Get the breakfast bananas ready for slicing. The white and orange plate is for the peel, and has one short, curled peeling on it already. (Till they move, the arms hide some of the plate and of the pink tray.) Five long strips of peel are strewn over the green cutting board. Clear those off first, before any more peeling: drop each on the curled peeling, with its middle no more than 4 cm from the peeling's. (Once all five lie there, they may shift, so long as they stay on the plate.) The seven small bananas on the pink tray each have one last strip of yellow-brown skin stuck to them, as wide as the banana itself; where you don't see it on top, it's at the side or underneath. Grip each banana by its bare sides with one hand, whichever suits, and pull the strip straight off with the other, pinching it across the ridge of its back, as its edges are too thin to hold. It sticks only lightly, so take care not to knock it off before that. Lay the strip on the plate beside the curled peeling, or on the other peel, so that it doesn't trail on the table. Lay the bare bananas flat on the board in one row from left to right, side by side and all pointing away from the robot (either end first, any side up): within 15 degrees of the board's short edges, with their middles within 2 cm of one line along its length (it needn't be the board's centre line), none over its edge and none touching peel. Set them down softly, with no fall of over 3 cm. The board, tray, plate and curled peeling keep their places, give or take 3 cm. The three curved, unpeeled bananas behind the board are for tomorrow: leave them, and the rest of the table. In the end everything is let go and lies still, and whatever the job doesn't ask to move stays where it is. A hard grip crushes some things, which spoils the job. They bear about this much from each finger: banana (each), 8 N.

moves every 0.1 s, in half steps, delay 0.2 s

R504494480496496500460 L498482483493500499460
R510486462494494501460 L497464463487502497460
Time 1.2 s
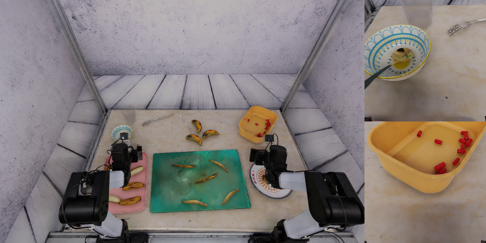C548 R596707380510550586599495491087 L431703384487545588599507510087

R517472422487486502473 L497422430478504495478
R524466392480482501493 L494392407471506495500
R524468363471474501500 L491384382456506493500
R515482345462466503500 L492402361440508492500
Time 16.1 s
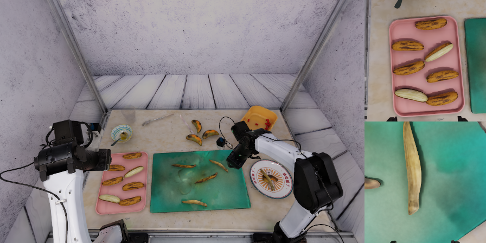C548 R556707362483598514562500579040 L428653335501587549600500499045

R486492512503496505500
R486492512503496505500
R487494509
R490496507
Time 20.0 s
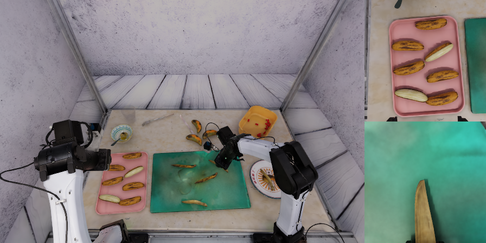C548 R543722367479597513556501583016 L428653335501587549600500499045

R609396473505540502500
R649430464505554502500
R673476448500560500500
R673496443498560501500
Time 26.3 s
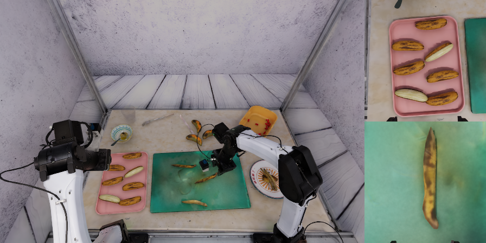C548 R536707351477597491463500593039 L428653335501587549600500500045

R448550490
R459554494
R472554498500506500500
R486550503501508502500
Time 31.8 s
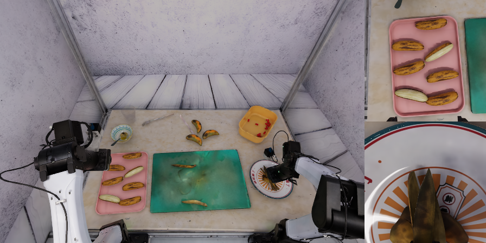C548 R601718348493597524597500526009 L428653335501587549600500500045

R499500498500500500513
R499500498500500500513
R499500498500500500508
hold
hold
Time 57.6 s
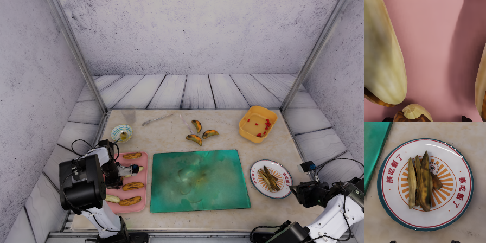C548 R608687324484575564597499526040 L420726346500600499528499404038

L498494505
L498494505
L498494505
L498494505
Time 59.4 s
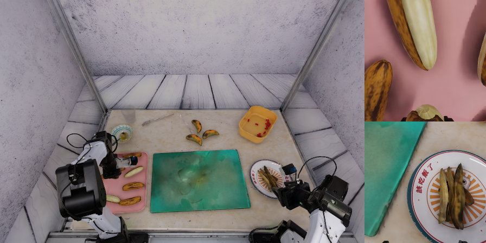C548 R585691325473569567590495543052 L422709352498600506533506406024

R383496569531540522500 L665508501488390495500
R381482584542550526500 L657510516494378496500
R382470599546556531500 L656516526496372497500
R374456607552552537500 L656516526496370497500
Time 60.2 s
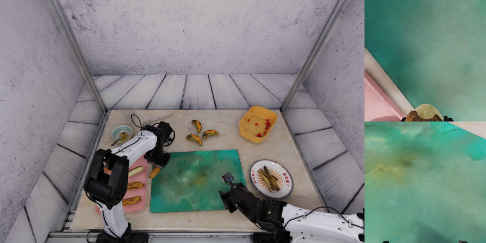C548 R539710332470562573586485548052 L478708359500600502595501470024

R378406560541512551500 L633518517494386501500
R427418543531512540500 L598518509492404502500
R460434531521510530500 L569518504493422504500
R480448523517508521500 L529518495491448504500
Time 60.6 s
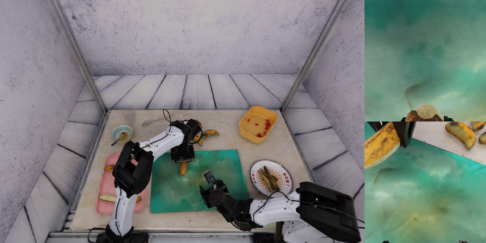C548 R520706338463545581589492545052 L504709364502600503598497520024

R487458518512508516500 L505516491492468506500
R488464517511508513500 L493516490492482506500
R490468516510508511500 L492516493494490505500
R491474513509506509500 L496516496494494505500
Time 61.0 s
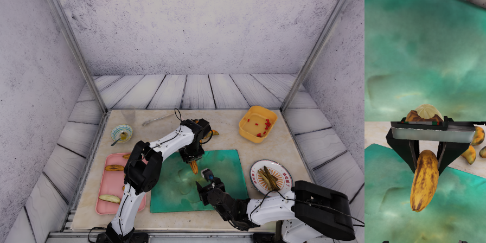C548 R519703340462540584590495543052 L509709364502600502592498539024

R493482508505504506500 L496516496496496504500
R497492504 L496516497
L496510497
L496508497
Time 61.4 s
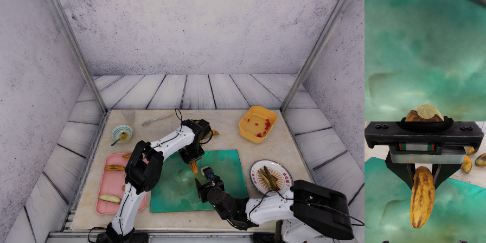C548 R518699341463535586591497541052 L509710363501600500591499542024

L496506497
L496504497
L496502497
L496504497
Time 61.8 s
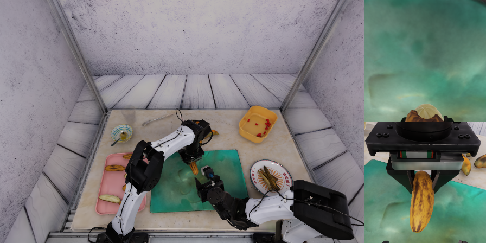C548 R518699341463535586591497541052 L508711363500600500591500542024

L496504497
hold
hold
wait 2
R485506510498502501500
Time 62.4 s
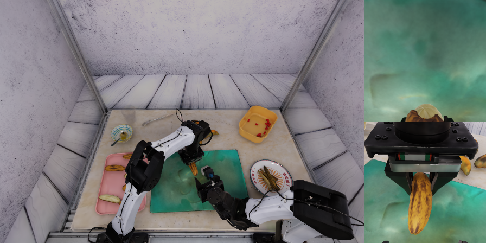C548 R518699341463535586591497541052 L508711363499600499591501542024

R470510521495504503500
R465514537495504503500
R473516549496504504500
R487520551
R491520549
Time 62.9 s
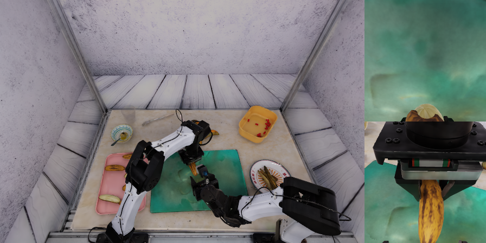C548 R512701345464537586592497540052 L508711363499600499591501542024

R489512541501498506485
R487506538503498505484
R491498527503498505492
R495494516503498505500
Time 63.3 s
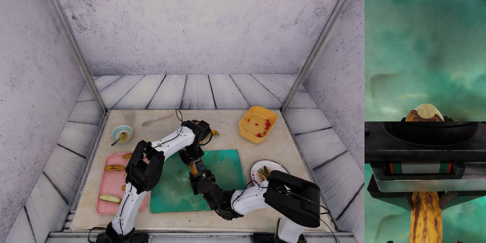C548 R511706352466538586592497538037 L508711363499600499591501542024

R497492508503498505500
R499494507
R501496506
R501498506
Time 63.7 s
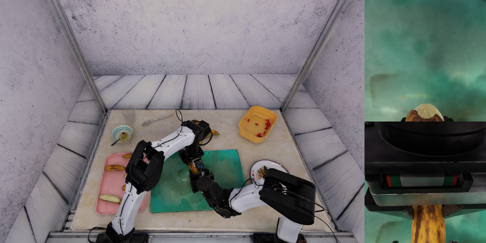C548 R510705353465537586592498539036 L508711363500600499591501542024

R503498505
R502500504
hold
hold
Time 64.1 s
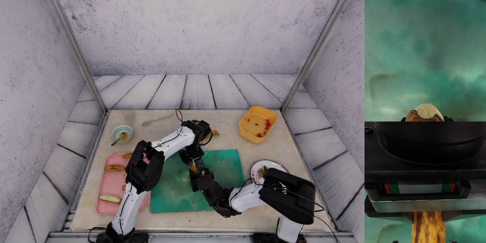C548 R510705354464536586592499539036 L508711363500600499591501542024

hold
hold
R502502499
hold
R502504499
R502502499
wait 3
R504502500500500500494
R507502501500500500494
R507502501
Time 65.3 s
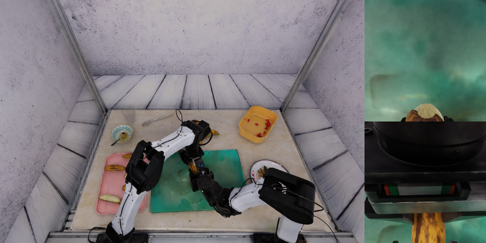C548 R510705354464536586592499539034 L508711363499600499591501542024

R504502500
R501500497500498500484
R501500497500498500484
R501500497500498500491
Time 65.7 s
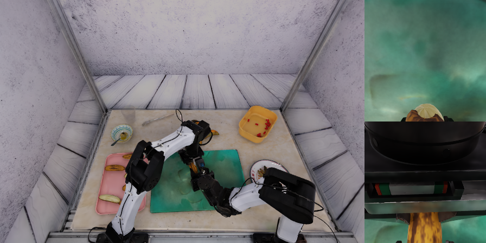C548 R511705354464536586592499539023 L508711363499600499591501542024

hold
hold
hold
hold
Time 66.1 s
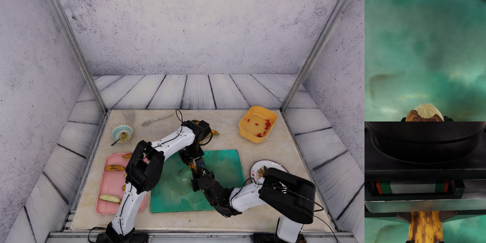C548 R511705354464536586592499539016 L508711363500600499591501542024

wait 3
R502482495
R505464491
R516454461
R526448436 L496498504
R544458404 L491498509
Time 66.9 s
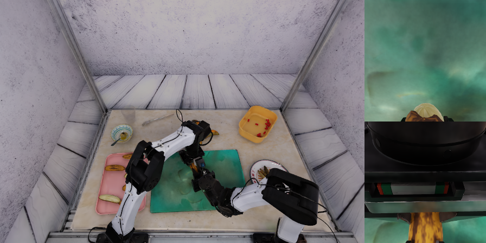C548 R512703353464538585592498540016 L509711362501600498591500541024

R560482392498508501500 L496498504
R608498426494516496500
R648500465489524496500 L504498500
R682502506488532495500 L526498485498508496500
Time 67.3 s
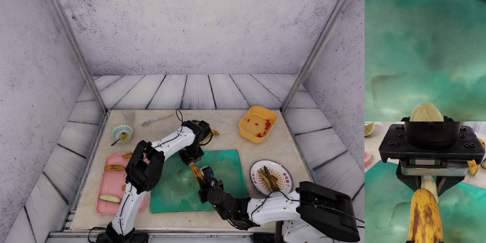C548 R519697335459536583589500545016 L508711363499600500591501542024

R689508520486532494500 L548496472498514496500
R686522519481526489500 L588494448499526498500
R678536512477518485500 L622490426499538498500
R668548506473512482500 L641498410496544500500
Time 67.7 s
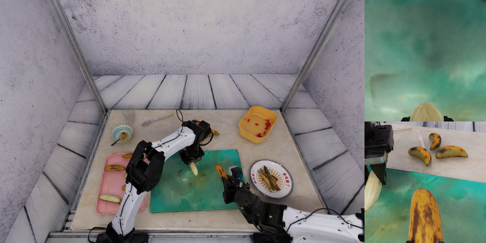C548 R551693339475536590597506525016 L511710361500600501592500539024

R657558498468504480500 L634512402491544504500
R644570493462498483500 L609530413491538509500
R628566492464490491500 L588540421489534510500
R611554499472482498500 L547556446489522510500
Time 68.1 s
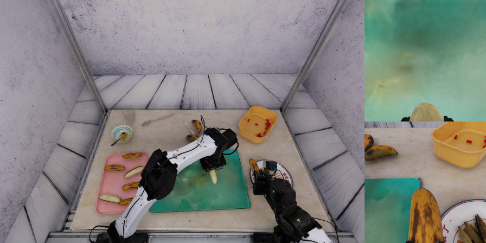C548 R587696343501545589600501498016 L537707348504600504599496515024

R602538512480478501500 L515568468491512509500
R575522525499474498500 L497570481490504507500
R562508540515476490500 L499570489493502504500
R537508539522478485500 L508560494
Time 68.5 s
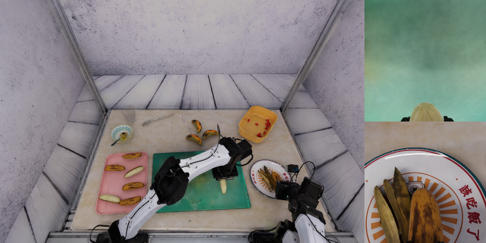C548 R610713339504567574599506490016 L541714342499600501600500507024

R520512532522482485500 L511558495
R508500525519486488500 L511546495
R505488520515492490500 L510536493
R506480517514494493500 L507530492
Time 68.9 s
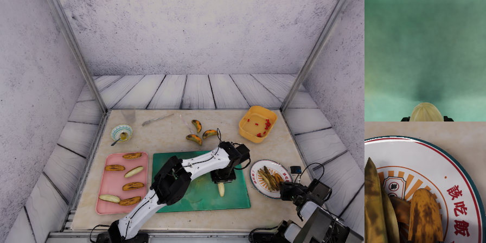C548 R614719341500565576600503498016 L542719342500600501600500507024

R502484513510496497500 L505530491495502503500
R500490509506496499500 L501530488493502504500
R497492508 L501528488493502504500
R498494505 L502516490
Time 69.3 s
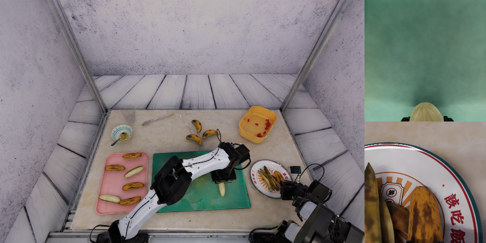C548 R615718343501561579600500499016 L542720342500600501600500507024

R498496505 L502504495
R499498503 L503498496
L503498496
R501498502 L504498498
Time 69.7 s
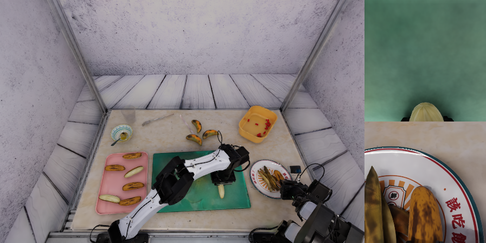C548 R614717343500560580600500500016 L542723342499600499600501507024

R502498504
R504498503
R504498503
R504496503
R504494503
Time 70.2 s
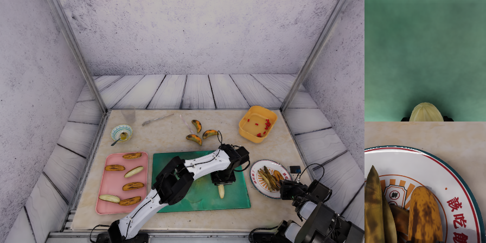C548 R614718343499560580600501500016 L542723342499600499600501506024

R505496502
R503496501
hold
hold
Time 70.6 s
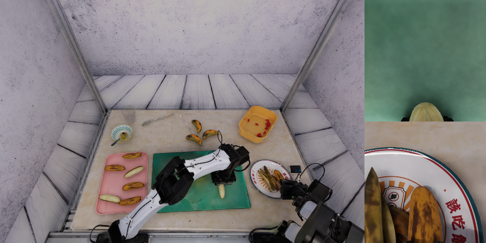C548 R614717344500560580600500500016 L543723342500600499600500506024

hold
hold
hold
hold
hold
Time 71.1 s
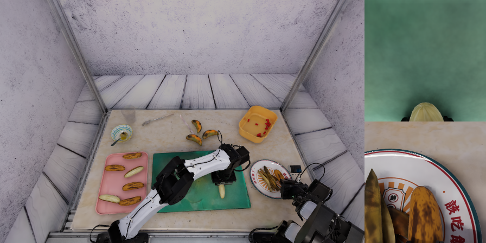C548 R614717344500560580600500500016 L543723342500600499600500506024

hold
R499502498498500501515 L498500501503500501515
R502502499500500500515 L498500501503500501515
R502502499500500500508 L498500501503500501508
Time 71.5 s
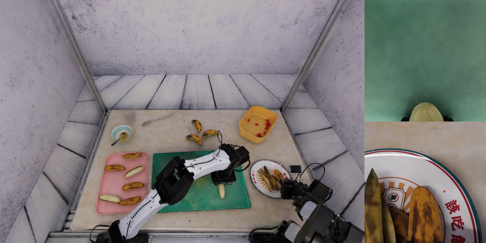C548 R614717344500560580600500500022 L542723341500600499600500506030

hold
hold
hold
R499478494 L498478501
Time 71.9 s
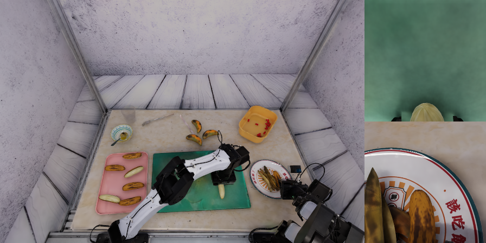C548 R614717343500560580600500500030 L542723342499600499600501506038

R499454489 L499456498
R461432484505494497500 L479420499499490498500
R418430478504488500500 L462388499499482498500
R361468475501482502500 L407400497499456498500
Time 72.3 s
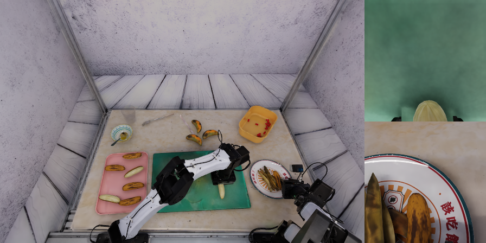C548 R616709344503556583600495499030 L542720342499600499600502507038

R336504474496482506500 L363416499503434496500
R391536474489496510500 L386444503503442496500
R469556473479516512500 L453464517506462490500
R532548484479532508500 L510482520507482488500
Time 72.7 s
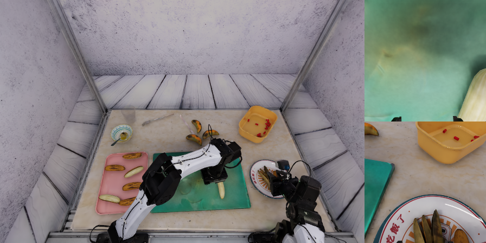C548 R586697343482545587596490525030 L522709339494600496596507528038

R526532489488522504500 L515494508505492491500
R516524492492514502500 L508494503502494495500
R513522494494510501500 L506494499502494495500
R507516496496506500500 L504494498
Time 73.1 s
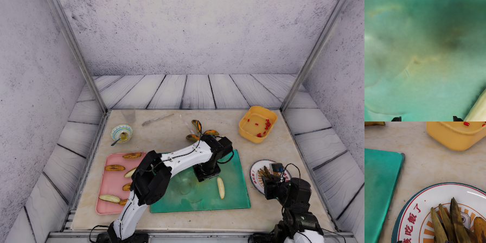C548 R590702341491551586599494514030 L523708342498600499594502535038

R504508498 L504492498
L504488498
L504488498
L504488498
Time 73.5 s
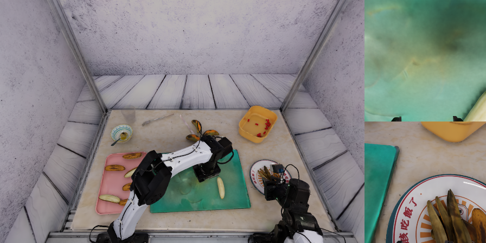C548 R591704341494553585599494511030 L523709342498600499593502537038

L504490498
L502496499
hold
hold
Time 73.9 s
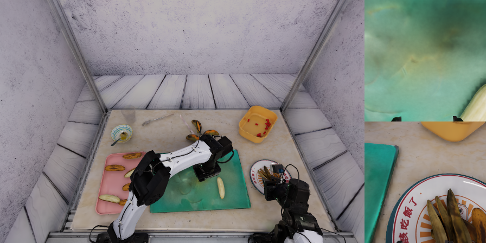C548 R591704341494553585599494511030 L523707342500600500593500537038

hold
R480496514502498499522 L479500499500492500513
R462492528505494497522 L457500499500482500513
R421486548509490496512 L417498499500462500507
R402476564515490495500 L389496506500446500500
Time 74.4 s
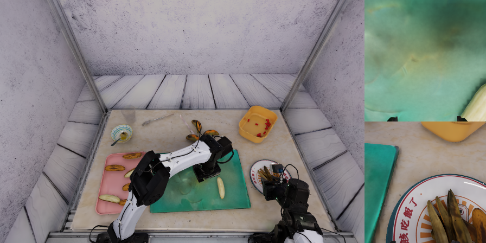C548 R587704341491554584599494515051 L521708340499600499592501538051

R375464560525492492500 L362494515502430499500
R368444554536498496500 L352496517504420498500
R354420539547500501500 L348500513504418498500
R351410527548502507500 L347502511504416500500
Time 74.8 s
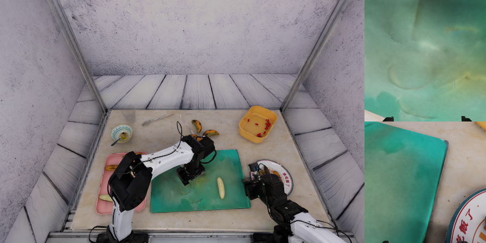C548 R565711344480559578593486534052 L500706340499600498577502564051

R350418512545502509500 L346502509503416501500
R347426502541502511500 L345504508503418501500
R353436497535502512500 L343504507501418502500
R360446491531500509500 L341504503499420503500
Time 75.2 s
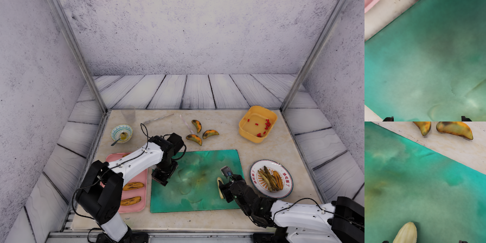C548 R539706342473548584587475542052 L474705341501600500541500591051

R390452494525502510500 L352504502499426503500
R416460497520502508500 L362506497497434504500
R454468503512506507500 L394508493496450504500
R476476505510506506500 L418508492496462504500
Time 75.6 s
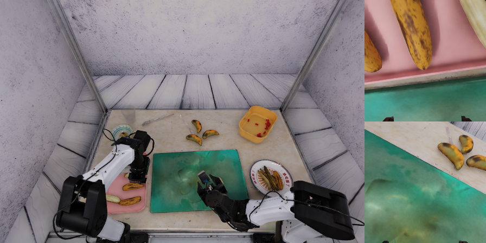C548 R519702339468538587585471544052 L449704342502600502499498600051

R489482505506506504500 L453508490494480505500
R491488504506504504500 L473508491494490505500
R490488503 L487508491493496504500
R489490501 L487508491495496503500
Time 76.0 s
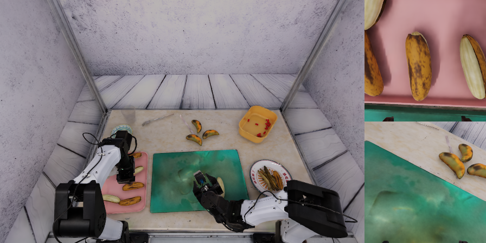C548 R517701340469536588586471542052 L440704343502600503484498599051

R489490501 L488508490495496503500
R492490502 L488508490495496503500
R496494502 L491508491495498503500
L492506493495498503500
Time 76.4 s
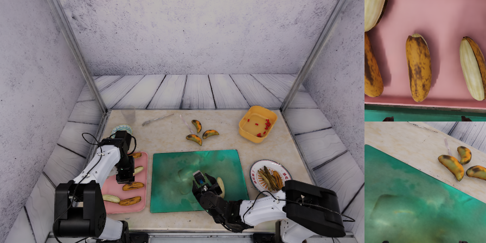C548 R516700340469533589587472540052 L440704342501600502484498599051

L495504494
L497504495
L498504496
L498504496
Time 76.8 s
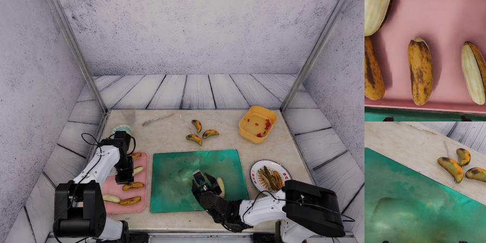C548 R516699340470533589587472540052 L439704342500600502483498599051

hold
hold
hold
hold
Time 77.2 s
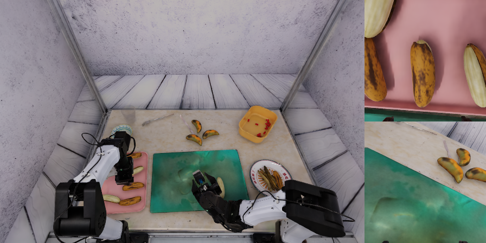C548 R516699340470533589587472540052 L438705341500600500483500598051

L496516500
L489530501
L486544503503498501500
L486548512507498501500
L487546520509500500500
L489542523511502499500
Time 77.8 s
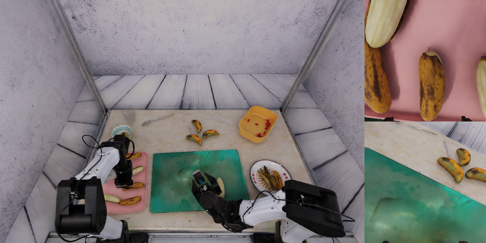C548 R516699340470533589587472540052 L436711339500600496479504598051

L495538525512504501500
L498536523512506501500
L499536521511506499500
L500536518509506500500
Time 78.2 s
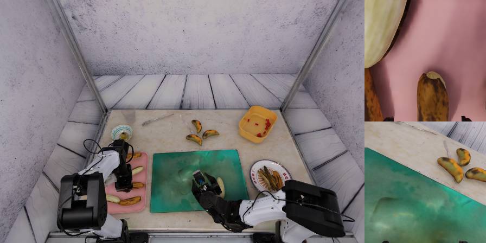C548 R516699340470533589587472540052 L435718339500600497478503598051

L502534513509504500500
L503530510509504500500
L504520512509504500500
L502508517509504500500
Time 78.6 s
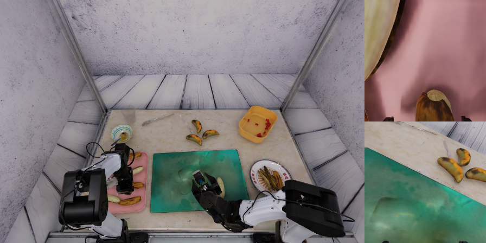C548 R516699340470533589587472540052 L435724338500600497479503598051

L503502519509504500500
L502500517509504500500
L503500514507504501500
L504500512506504499500
